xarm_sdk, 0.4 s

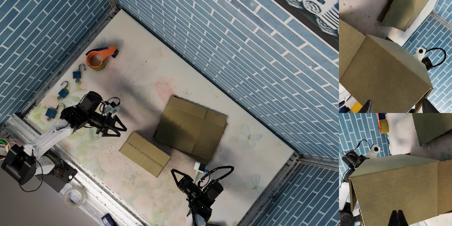R 332 -143 135, 10 96 -26, -14 -25 -96, 0. L 326 145 150, 17 -90 -41, 64 -21 74, 56. Camera 445 -27 1355, 6 5 -100, 62 -79 0
right.set_servo_cartesian([331.7, -142.9, 135.3, -105.3, 6.4, -7.5])
right.set_gripper_position(0)
left.set_servo_cartesian([325.6, 145.5, 149.7, 119.1, 32.6, 27.5])
left.set_gripper_position(514)

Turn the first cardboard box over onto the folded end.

right.set_servo_cartesian([320.4, -143.4, 114.7, -99.2, 32.6, -9.4])
left.set_servo_cartesian([314.7, 143.3, 115.5, 122.7, 50.7, 38.2])
left.set_gripper_position(551)
